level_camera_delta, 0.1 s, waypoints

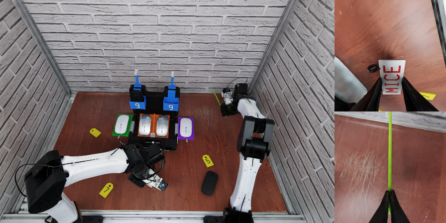R 337 818 674, -10 87 49, 98 1 19, 5. L -85 817 297, 8 99 12, -52 14 -85, 43. Camera 881, 1 77 63, 100 -2 0

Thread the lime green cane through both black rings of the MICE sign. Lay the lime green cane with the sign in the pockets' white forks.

R490490460500500500495 L490490520513495496494
